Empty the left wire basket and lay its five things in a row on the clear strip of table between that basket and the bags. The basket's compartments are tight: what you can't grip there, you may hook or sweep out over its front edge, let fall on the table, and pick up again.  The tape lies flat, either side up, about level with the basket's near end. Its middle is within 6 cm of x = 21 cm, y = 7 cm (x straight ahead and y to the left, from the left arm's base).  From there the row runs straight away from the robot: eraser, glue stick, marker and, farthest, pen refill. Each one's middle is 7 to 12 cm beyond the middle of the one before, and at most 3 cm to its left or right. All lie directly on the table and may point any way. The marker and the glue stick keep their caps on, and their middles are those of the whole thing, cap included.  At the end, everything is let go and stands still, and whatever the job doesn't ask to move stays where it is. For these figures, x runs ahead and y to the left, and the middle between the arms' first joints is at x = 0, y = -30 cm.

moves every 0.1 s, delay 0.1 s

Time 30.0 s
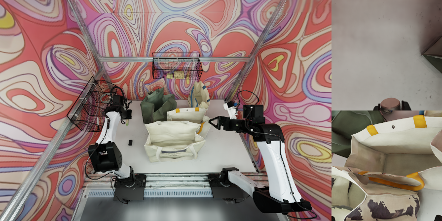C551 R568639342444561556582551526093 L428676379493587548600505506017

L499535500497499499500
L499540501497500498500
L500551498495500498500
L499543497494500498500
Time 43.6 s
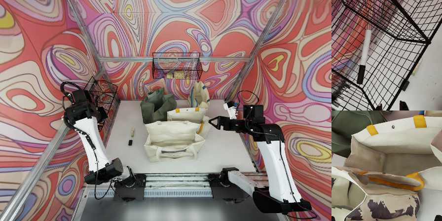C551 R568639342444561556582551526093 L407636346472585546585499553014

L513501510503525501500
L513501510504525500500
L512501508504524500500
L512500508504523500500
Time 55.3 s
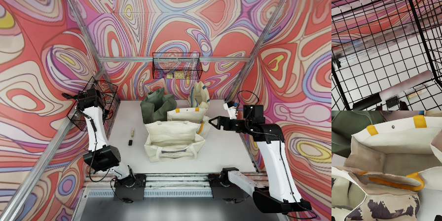C551 R568639342444561556582551526093 L398651352460590519537497593013

L509467499507528509500
L510468498508528509500
L510468497508528509500
L510469497509528509500
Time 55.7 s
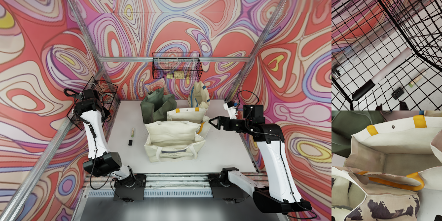C551 R568639342444561556582551526093 L402647351466589530561496579013

L510469497509528509500
L510470497509529509500
L511471497509529509500
L512472497510529509500
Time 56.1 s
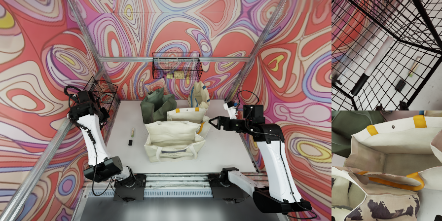C551 R568639342444561556582551526093 L406644350475588540580495560013

L512472497510527510500
L509473497510521509500
L507475497509518509500
L506475497509516509500
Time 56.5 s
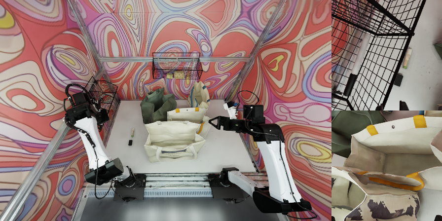C551 R568639342444561556582551526093 L410642349486587548592494538013

L505474497510517509500
L504473498510514509500
L503471498510513510500
L504471498510513510500
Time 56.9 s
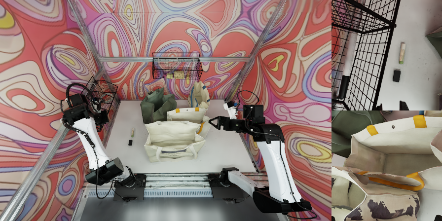C551 R568639342444561556582551526093 L412642348494587550597493524013

L501474499510509509500
L499478500509505508500
L497480500508502508500
L496480501508501508500
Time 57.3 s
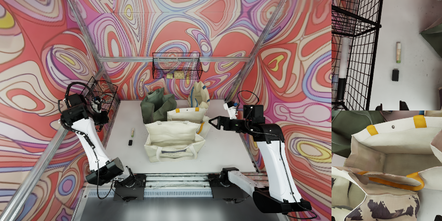C551 R568639342444561556582551526093 L414640347498586552599493515013

L496480501508500508500
L496479501509500508500
L496480501508500507500
L496483500507499506500
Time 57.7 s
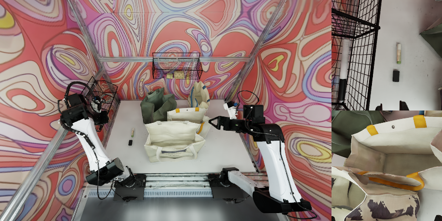C551 R568639342444561556582551526093 L414638348497584554599495514013

L496489501504499504500
L496497501
L496501501
L497503501
